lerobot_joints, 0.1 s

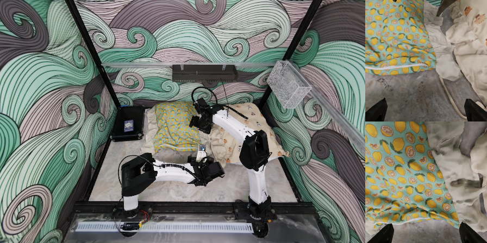R joints 33 120 112 -60 0 50, 414 -37 150, 32 20 -93, -25 -92 -29, 82. L joints -74 106 66 -23 -54 -54, 242 -39 113, 85 -3 -52, -7 -100 -5, 92. Camera -153 45 866, 66 1 -75, 1 -100 -1
{"right_j1.pos": 32.9, "right_j2.pos": 120.5, "right_j3.pos": 111.6, "right_j4.pos": -59.9, "right_j5.pos": 0.0, "right_j6.pos": 50.5, "right_grip.pos": 88, "left_j1.pos": -74.0, "left_j2.pos": 105.8, "left_j3.pos": 66.0, "left_j4.pos": -23.5, "left_j5.pos": -53.8, "left_j6.pos": -54.4, "left_grip.pos": 99}

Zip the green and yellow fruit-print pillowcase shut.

{"right_j1.pos": 32.6, "right_j2.pos": 118.5, "right_j3.pos": 112.9, "right_j4.pos": -58.3, "right_j5.pos": -0.5, "right_j6.pos": 50.0, "right_grip.pos": 100, "left_j1.pos": -71.5, "left_j2.pos": 107.0, "left_j3.pos": 66.5, "left_j4.pos": -24.3, "left_j5.pos": -54.8, "left_j6.pos": -58.3, "left_grip.pos": 100}
